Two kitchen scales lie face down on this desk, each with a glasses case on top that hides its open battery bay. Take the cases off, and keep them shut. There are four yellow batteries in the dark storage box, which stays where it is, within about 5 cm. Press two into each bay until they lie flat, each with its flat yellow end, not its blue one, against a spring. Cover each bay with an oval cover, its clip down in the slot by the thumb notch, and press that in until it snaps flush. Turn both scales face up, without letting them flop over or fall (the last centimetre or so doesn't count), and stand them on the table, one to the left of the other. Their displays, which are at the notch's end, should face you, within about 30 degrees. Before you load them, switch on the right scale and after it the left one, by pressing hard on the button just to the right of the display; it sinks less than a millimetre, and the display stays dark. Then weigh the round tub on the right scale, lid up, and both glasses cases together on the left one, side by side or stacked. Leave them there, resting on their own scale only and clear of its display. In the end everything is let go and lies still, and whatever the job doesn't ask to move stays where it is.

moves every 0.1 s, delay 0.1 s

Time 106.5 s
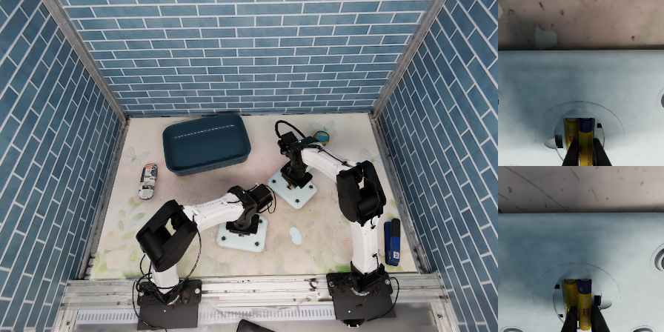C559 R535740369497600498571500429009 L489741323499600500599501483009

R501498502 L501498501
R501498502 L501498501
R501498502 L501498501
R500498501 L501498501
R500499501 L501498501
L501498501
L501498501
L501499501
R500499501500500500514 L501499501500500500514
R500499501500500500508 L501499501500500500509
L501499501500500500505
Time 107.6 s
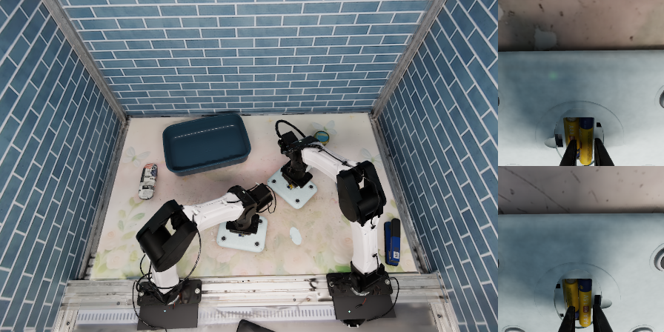C559 R536739370497600499570501429019 L490741324500600500599500483020

R500502497 L499501498
R499495496 L498495497
R499488496 L498488497
R499488496 L498488497
R499490497 L498491497
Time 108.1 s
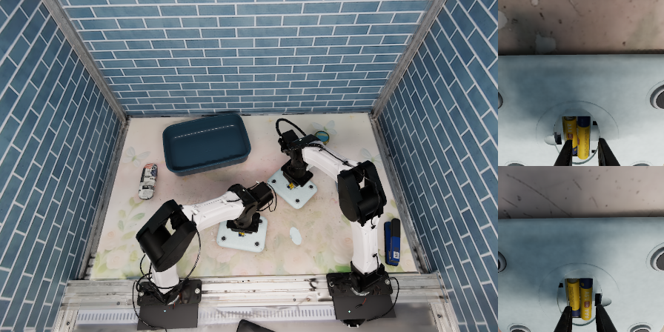C559 R536738370498600499570501429017 L490739324499600500599501483018

R499494496499493500494 L497494496499494501494
R499494496500487500494 L497495496499488501494
R498494497501482500493 L497494496499482500492
R498494497501479500500 L498494496500478500495
R497493497501477500495 L499493496500477500494
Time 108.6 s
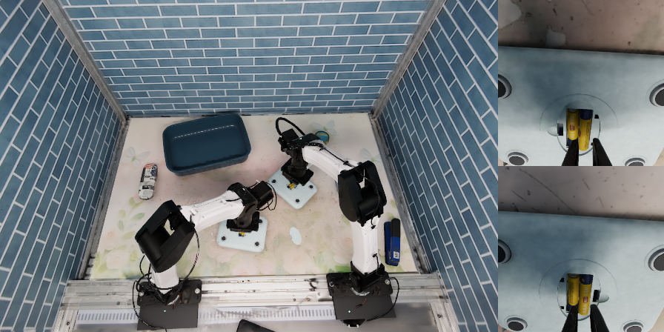C559 R536738370499600498578500438005 L490738324499600500600501495006

R497493497501476500495 L498494496500476500495
R498493497501476500500 L498494495500476500500
R498492497501476500500 L498494495500475500500
R498492497501482501500 L498495495500481500500
R497492497501488501504 L497497496500488501500
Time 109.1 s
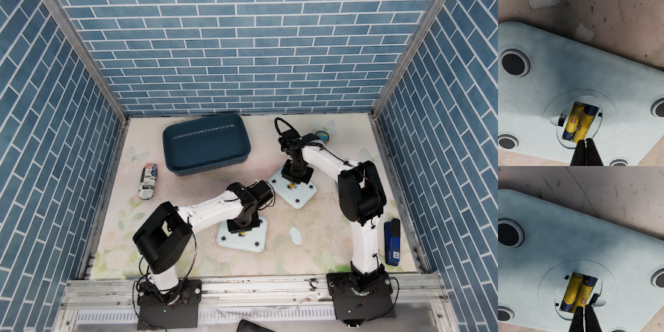C559 R537738369500600498591499460000 L490736324500600501598500521000

R497492497501493501500 L497498496499493501504
R497492498501496501500 L497498496499496501500
R497492497501497501500 L497498496499497501500
R497492498 L498498495
R496492498 L498498496
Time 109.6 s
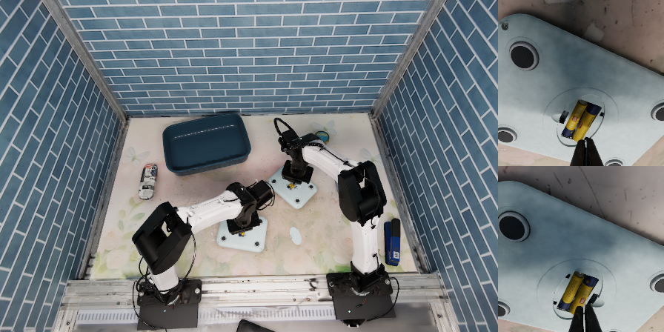C559 R537737369500600498593499464000 L489736324499600500597501526000

R497493498 L499499497
R497495499 L499499498
R498498499
hold
R500502499
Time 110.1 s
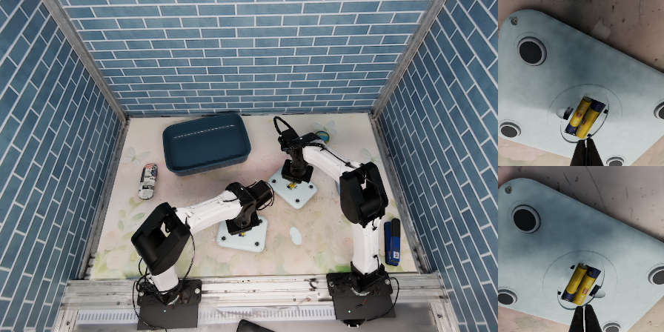C559 R536735369499600499594501465000 L489736323499600500596501527000

R500502499
R500502499
hold
hold
R500502499
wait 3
R499508498 L500507499
R498515498 L501514498
R497518499 L501518498
R497518502 L500520499
R497519504 L500521501
